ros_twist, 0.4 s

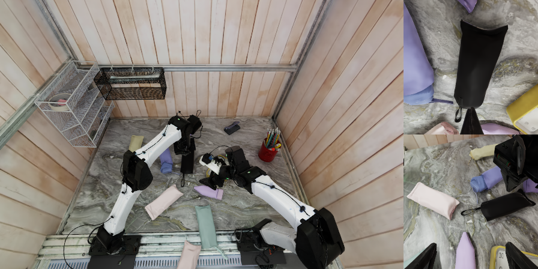R 243 -77 168, 29 77 -57, 94 -35 -1, 79. L 389 19 109, 11 2 -99, 15 -99 0, 0. Camera -122 -52 880, 64 -2 -77, -2 -100 0

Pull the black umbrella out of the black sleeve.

right_twist: {linear: {x: 0.000, y: 0.000, z: 0.000}, angular: {x: 0.00, y: 0.00, z: 0.00}}
right_gripper: {position: 0.080}
left_twist: {linear: {x: 0.009, y: -0.001, z: -0.016}, angular: {x: 0.00, y: 0.02, z: -0.06}}
left_gripper: {position: 0.042}
